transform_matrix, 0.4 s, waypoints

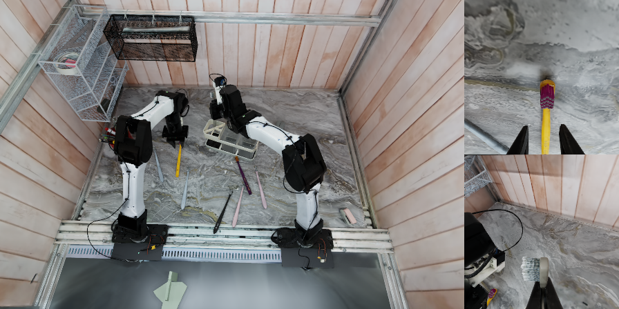R 470 46 209, 74 50 -44, 48 -86 -17, 4. L 374 208 36, -19 2 -98, 4 -100 -2, 30. Camera -198 -47 961, 50 2 -87, 3 -100 0
right matrix: 0.464 0.483 0.743 0.470 0.087 -0.859 0.504 0.046 0.881 -0.169 -0.441 0.209; gripper: 0.004
left matrix: 0.980 0.042 -0.193 0.374 0.046 -0.999 0.016 0.208 -0.192 -0.025 -0.981 0.036; gripper: 0.030

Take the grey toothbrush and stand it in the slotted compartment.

right matrix: 0.443 0.495 0.747 0.450 0.057 -0.847 0.528 0.035 0.895 -0.192 -0.403 0.184; gripper: 0.000
left matrix: 0.980 0.029 -0.196 0.372 0.028 -1.000 -0.005 0.206 -0.196 0.000 -0.981 0.020
